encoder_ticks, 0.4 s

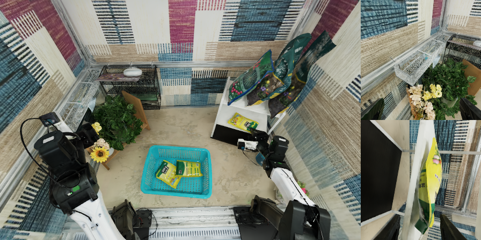R joints -17 61 29 14 -25 -97, 356 -335 196, 94 15 -30, 30 3 95, 52. L joints 33 49 89 -51 1 -1, 210 428 475, 83 52 -21, 53 -85 0, 94. Camera -98 60 895, 63 -1 -78, -3 -100 -1
1860,2739,2379,2208,1769,950,52,2426,2610,3066,1468,2064,2042,94

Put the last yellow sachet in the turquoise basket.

1873,2750,2400,2234,1792,958,0,2426,2610,3066,1468,2064,2042,94
